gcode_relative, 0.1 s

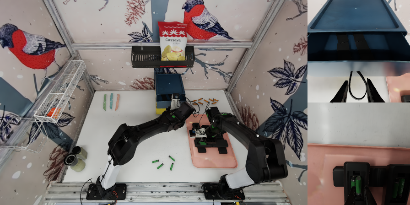R 259 -232 75, 3 23 -97, 100 2 4, 16. L 413 -59 191, 86 3 -51, 2 -100 -2, 28. Camera -116 53 880, 64 1 -77, 0 -100 -1

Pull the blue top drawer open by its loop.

T1 G91 G1 X-0.3 Y-0.7 Z-0.7 A-3.3 B0.4 C0.2 S14.8
T2 G91 G1 X-11.8 Y-0.2 Z0.6 A0.0 B0.0 C0.0 S12.7
